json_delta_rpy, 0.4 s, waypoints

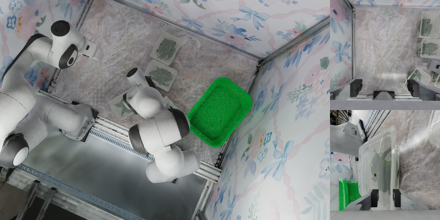R 263 -106 73, -25 -62 -74, 28 69 -67, 24. L 325 305 312, -3 -1 -100, 2 -100 1, 78. Camera 172 -194 1425, 5 3 -100, 41 -91 -1

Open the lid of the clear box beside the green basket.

{"right": {"position": {"x": -11.6, "y": -5.8, "z": 1.1}, "rotation": {"roll": 0.2, "pitch": -0.1, "yaw": -6.7}, "grip": 0.25}}
